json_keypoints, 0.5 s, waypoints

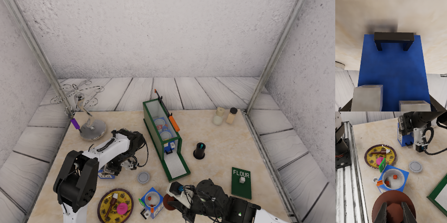R 141 -33 175, 31 79 -53, 93 -37 0, 20. L 333 259 85, 6 66 -75, -100 3 -6, 71. Camera -75 5 863, 69 -4 -72, -4 -100 2
{"right": {"points": [104.0, -126.9, 238.8, 122.7, -25.2, 174.7, 160.2, -40.1, 174.7]}, "left": {"points": [325.7, 179.1, 174.2, 288.1, 259.9, 81.9, 378.7, 257.5, 87.5]}}

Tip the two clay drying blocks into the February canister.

{"right": {"points": [129.0, -67.1, 222.2, 159.3, 32.7, 161.9, 177.8, 25.1, 162.0]}, "left": {"points": [322.3, 181.0, 167.5, 269.6, 268.1, 82.1, 383.2, 263.2, 82.9]}}
